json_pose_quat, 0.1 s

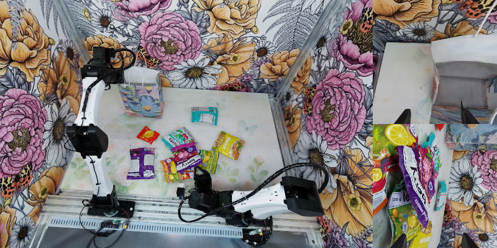R 152 -68 117, 88 31 -36, 33 14 93, 54. L 534 338 297, 69 3 -73, 4 -100 0, 50. Camera -174 -12 980, 56 1 -83, 5 -100 3
{"right": {"position": [0.152, -0.068, 0.117], "rotation": [0.331, 0.468, 0.677, 0.461], "gripper": 0.054}, "left": {"position": [0.534, 0.338, 0.297], "rotation": [0.009, -0.929, -0.017, -0.369], "gripper": 0.050}}

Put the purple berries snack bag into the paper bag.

{"right": {"gripper": 0.053}, "left": {"position": [0.555, 0.339, 0.268], "rotation": [0.009, -0.933, -0.018, -0.360], "gripper": 0.049}}
